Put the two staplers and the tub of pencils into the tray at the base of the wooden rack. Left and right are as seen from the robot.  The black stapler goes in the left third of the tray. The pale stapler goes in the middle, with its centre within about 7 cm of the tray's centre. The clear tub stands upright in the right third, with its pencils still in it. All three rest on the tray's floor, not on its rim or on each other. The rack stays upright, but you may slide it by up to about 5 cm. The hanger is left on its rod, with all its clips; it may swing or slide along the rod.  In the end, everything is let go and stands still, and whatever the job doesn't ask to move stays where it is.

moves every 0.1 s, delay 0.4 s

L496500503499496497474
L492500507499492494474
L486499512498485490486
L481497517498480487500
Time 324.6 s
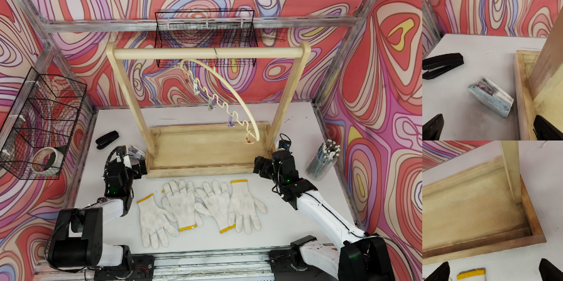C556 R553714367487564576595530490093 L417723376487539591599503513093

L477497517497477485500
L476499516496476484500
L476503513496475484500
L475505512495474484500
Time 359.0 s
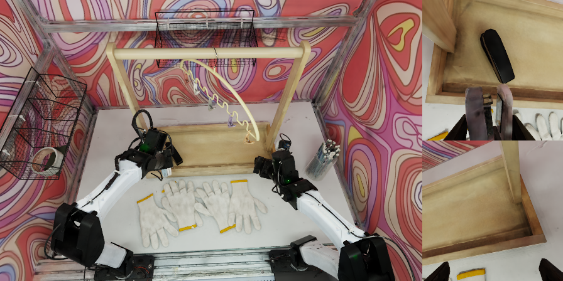C556 R553714367487564576595530490093 L456714368509587549598484511043

L542487538504518493490
L543491530501517495490
L545495524498517496490
L545501518497516497490
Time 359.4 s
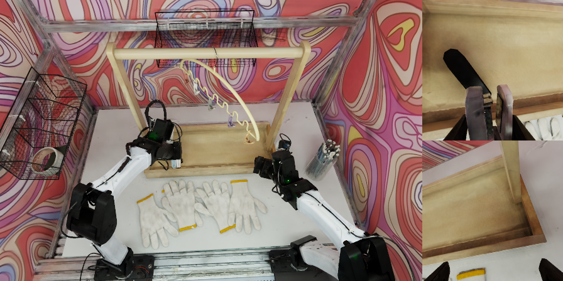C556 R553714367487564576595530490093 L466716379520586546598481493043

L545506512496515497490
L542509508495514498490
L532502507497510497490
L526502507499508496490
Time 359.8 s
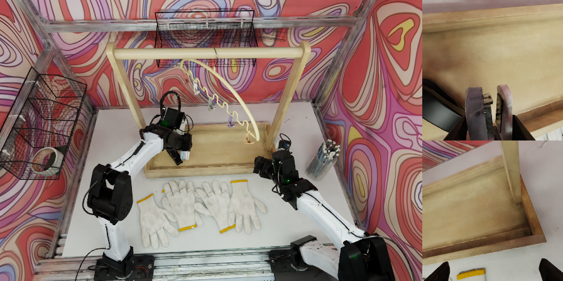C556 R553714367487564576595530490093 L477721390527589537596480479043

L520502505500506496490
L520502507501505495490
L520501508502505495490
L519497508502504494490
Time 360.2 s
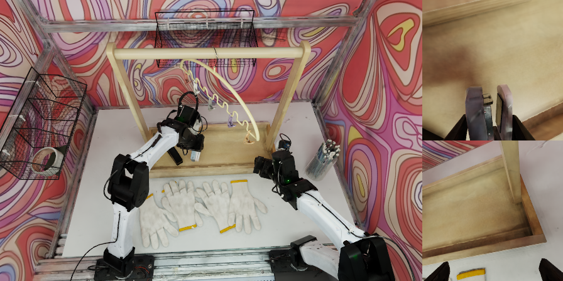C556 R553714367487564576595530490093 L486729391527593526594481470043

L518493510504503493490
L516490511504502493490
L515490511505502493490
L515493511505502493490
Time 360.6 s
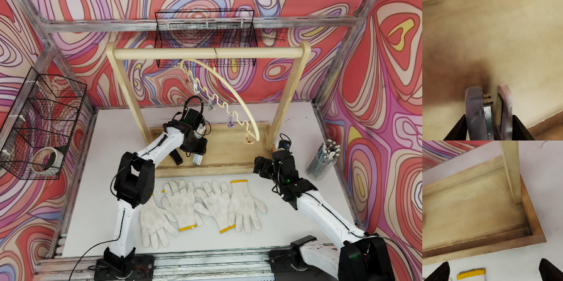C556 R553714367487564576595530490093 L488736390525595520593482468043

L515496510505502493490
L515498510505502493490
L515498510505502493490
L514498509504502493490
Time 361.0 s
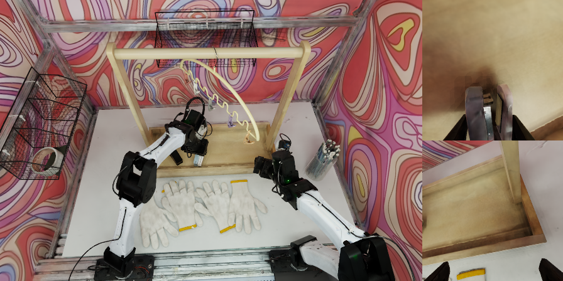C556 R553714367487564576595530490093 L488737390525595520593482468043

L514498509504502493490
L514498509504502493490
L513498509504501494490
L513498509504501494490
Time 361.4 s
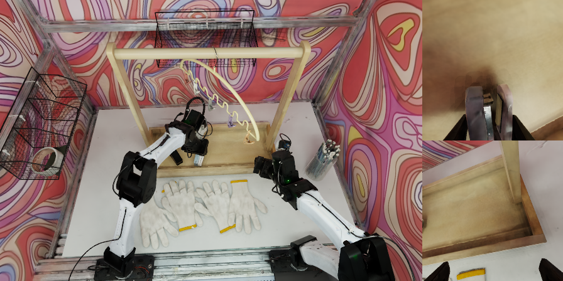C556 R553714367487564576595530490093 L489737390526594520593482467043

L513498509504501494490
L513498509504501494490
L513498509504501494490
L513498508504501494490
L511498508503501494490
L508498506502501495490
L506498505502500496490
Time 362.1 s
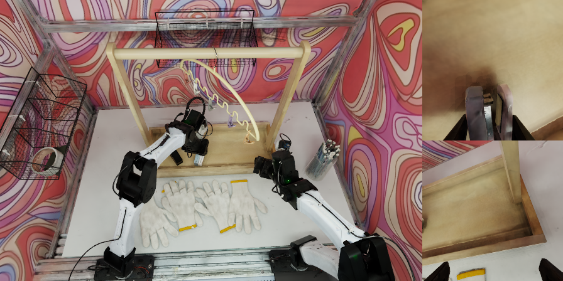C556 R553714367487564576595530490093 L489737391527594521592481467043

L505498505502500497490
L504498504502500497490
L504498504501500497490
L504498504
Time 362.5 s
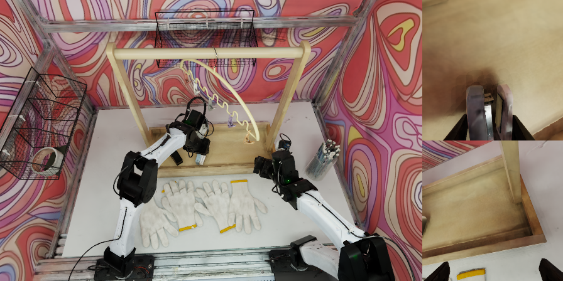C556 R553714367487564576595530490093 L491737392529593522592480466043

L504498504501500497490
L504498504501500497490
L504498504
L504498504501500497490
L504498504
L504498504
L502498503
L501498503
L500498503
L500498502
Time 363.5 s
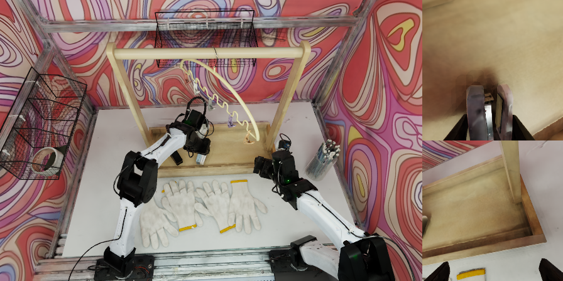C556 R553714367487564576595530490093 L492737392531593522591478465043

L499498502
R514501497503501498500 L499496502501499500531
R528503493505501496500 L499495502501500500531
R540504490508501494500 L497489500501500500527
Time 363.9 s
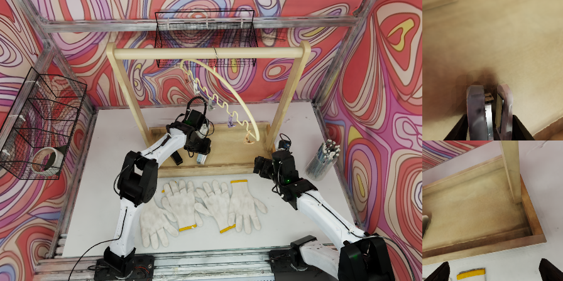C556 R553714367487564576595530490093 L492737392531592522591478465043

R541501489510500492500 L495482496
R537499491511498491500 L493476494
R535498492511497491500 L488469487
R535499492511497490500 L484462480
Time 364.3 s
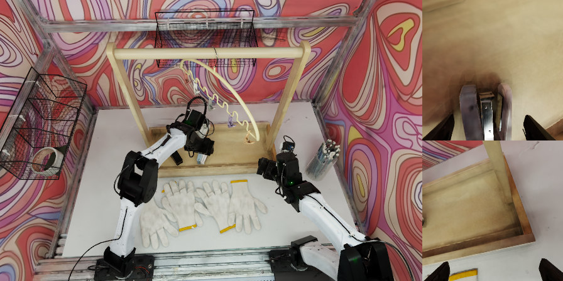C556 R561716365492563577595528487093 L493737393532592523591477465072

R535499491512497490500 L481455475
R520497495509495492500 L485457482
R519495495510495492500 L484461480503500499500
R522494494511495491500 L481468474
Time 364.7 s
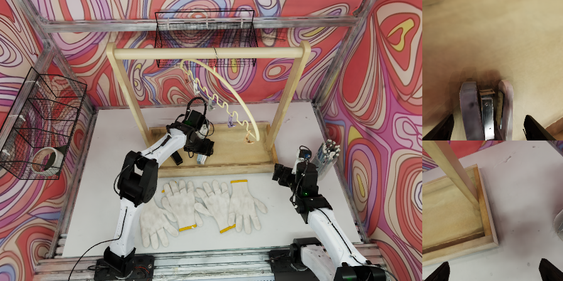C556 R577718361501556583596522484093 L491737390531593521591478465072

R531497490511498490500 L478472467
R531496489511498489500 L480469471
R525494491511496489500 L483469477504500499500
R520492492511495489500 L486473482504500499500
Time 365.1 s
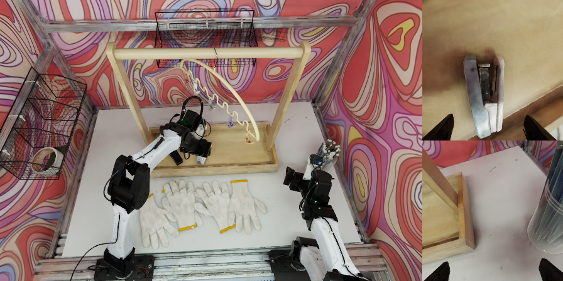C556 R586719359505550586597517484093 L489730384532592522591477465072

R514492495510494490500 L487477486504500499500
R509492497509494491500 L490480492503500499500
R507493498507495493500 L493481496503500499500
R505493498506495494500 L494481498503500499500
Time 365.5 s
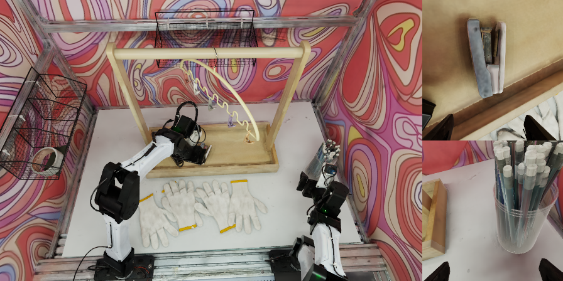C556 R600720354515542589597511479093 L484726374531593521591477465072

R504495498505496495500 L494481499504500499500
R503496498505496495500 L494482499503500499500
R502498498504497496500 L494481499503500499500
R502499497503497496500 L494482498503500499500
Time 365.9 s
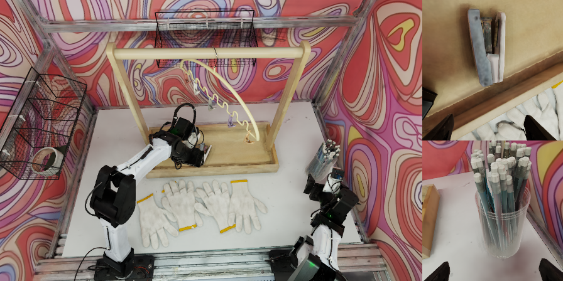C556 R605719352516536592598506480093 L483726373531593520591477465072

R503498497503497496500 L494482498503499499500
R501499498503497497500 L494482499503499499500
R497500500502497498500 L494482498503499499500
R495500501502497498500 L494482498503499499500
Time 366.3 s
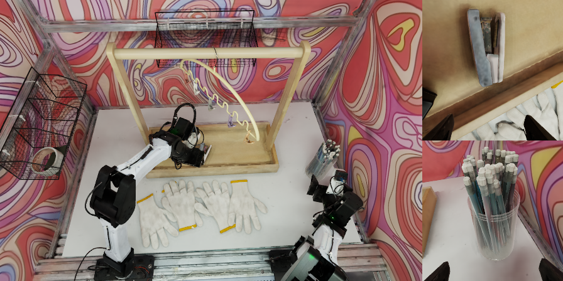C556 R608719351517532593598504480093 L483726373531593520591477465072

R495499501501497498500 L494481498503499499500
R496500500 L494482498503499499500
R496501500 L494481498503499499500
R496501500 L493482498503499499500
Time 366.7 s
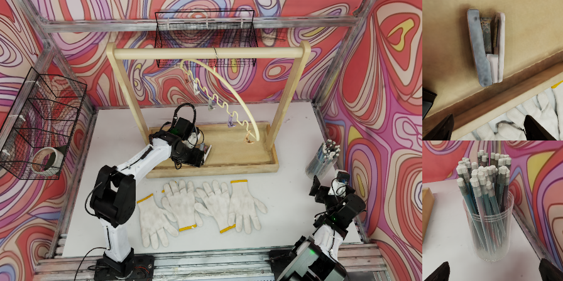C556 R609718351518531593598503480093 L483726373531593520591477465072

R496501500 L494482498503499499500
R496501500 L494481498503499499500
R496501500 L494481499503499499500
R496501500 L494481499503499499500
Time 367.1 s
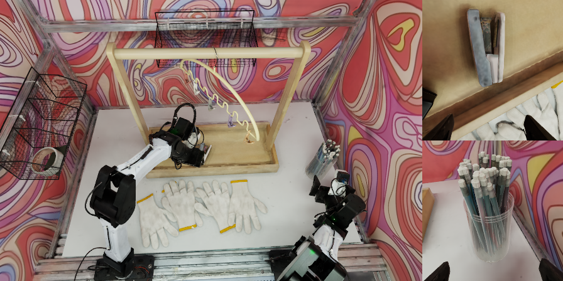C556 R609718351518530594598502481093 L483726373531593520591477465072

R496501500 L494481499503499499500
R496501500 L494481499503499499500
R497501500 L494481499503499499500
L494483498503499500500
L494489498
L496497498
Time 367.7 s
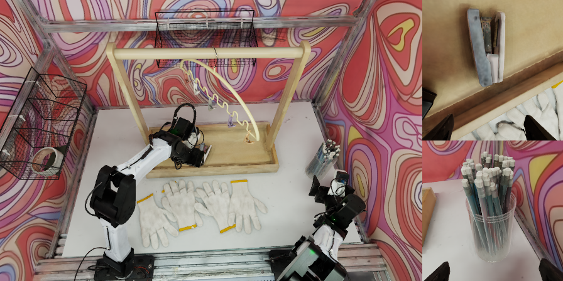C556 R608718351516530594598502482093 L483725373532593521591477465072

L496503499
L496504499
L496503499
L496503499
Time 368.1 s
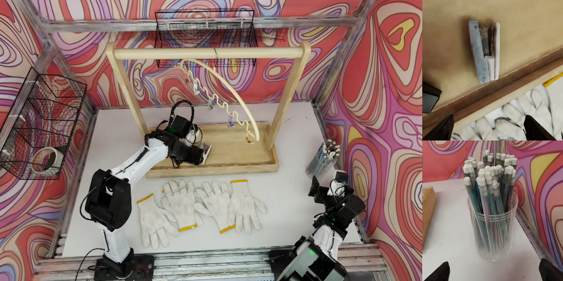C556 R608719351516530594598502483093 L482720372533591524590477464072

L496503499
L496503500
L496504500
L497503500
R502500510 L497503500
R505500521 L497503500
R509499534 L496503500
R515494539502503500500 L497503500
R518483534505505497500 L497503500
R519477531507505495500 L497503500
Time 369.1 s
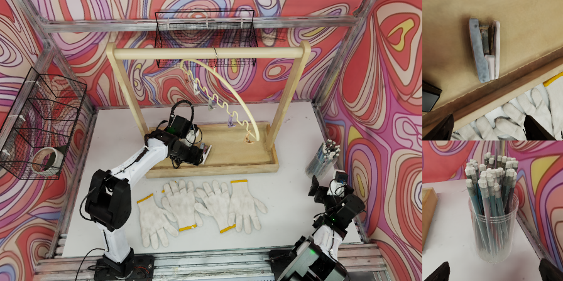C556 R607719352515530594599501484093 L482720372533591524590477464072

R517480527506505497500 L497503500
R514486526504504499500 L497503500
R512490522503504499500 L497503500
R510491517503504499500 L497503500
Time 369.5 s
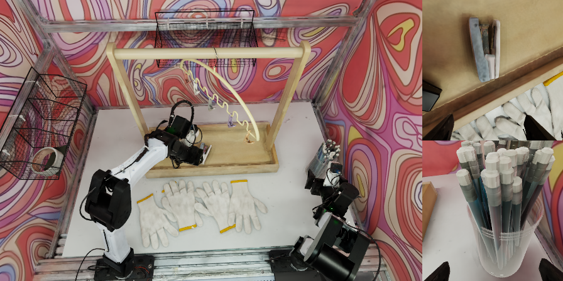C556 R608722362512534593599502486093 L482720372533591524590477464072

R509492514503503500500 L497503500
R509492514503503500500 L498503500
R509491515502503500500 L498503500
R508492515502503500500 L498502500
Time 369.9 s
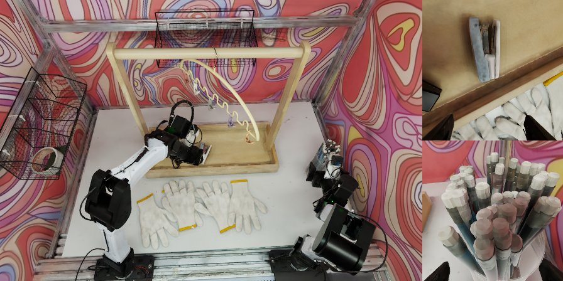C556 R610721368513532594599501486093 L482720372533591524590477464072

R508492515502503500500 L499502500
R507495512501502501500 L499502500
R507495509 L499502500
R506495507 L499502500
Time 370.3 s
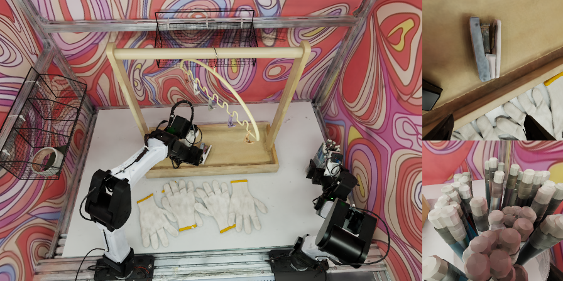C556 R610720371514531594599500485093 L482720372532592523591477464072

R506496506 L500502500
R506497506501503501500 L500502500
R506497506501503501500
R505496506 L500502500
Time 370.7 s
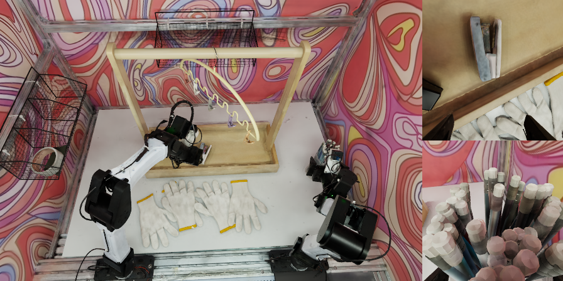C556 R611720373514531594599500485093 L482720372532592523591477465072

R505496505 L500502500
R505495505
R505495505
R505496505
R505495505
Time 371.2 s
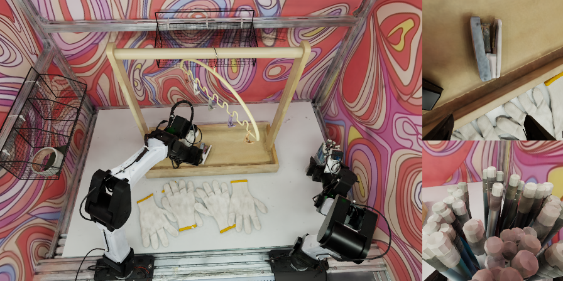C556 R611720373514531594599500485093 L482720372532592523591477465072

R505495505
R505495505
R505496505
R505495505
R504496505
R503497505
R503497504
R503497504
R504497504
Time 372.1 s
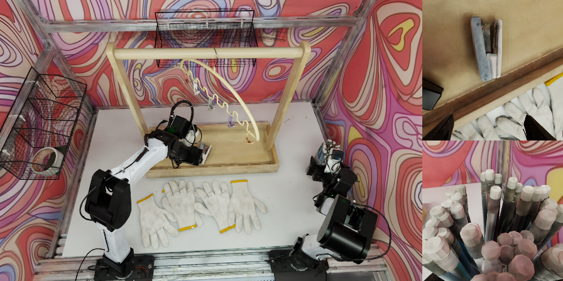C556 R611720373515531594599501484093 L482720372532592524591477465072

R503497504
R503497504
R503497504
R503497504
R503497504
R503498504
R502499503
R501499502
R501499501
R501499501
R501499501500500500460
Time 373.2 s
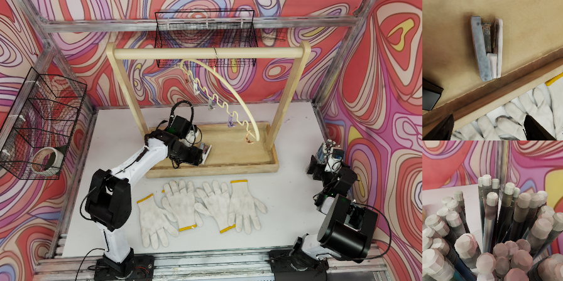C556 R612719374516530594599501483093 L482721372532592523591477465072

R501499501500500500460
R501499501500500500460
R501499501500500500460
R501499501500500500460
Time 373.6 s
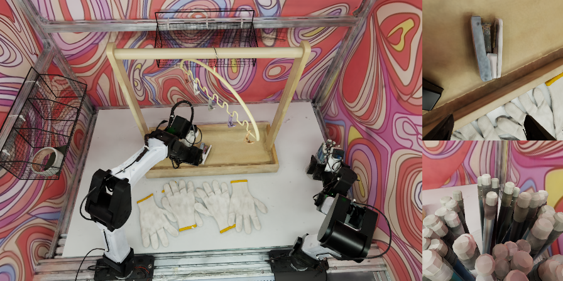C556 R612719374516530594598501483080 L482721372532592523591477465072

R501499501
R501499501
hold
hold
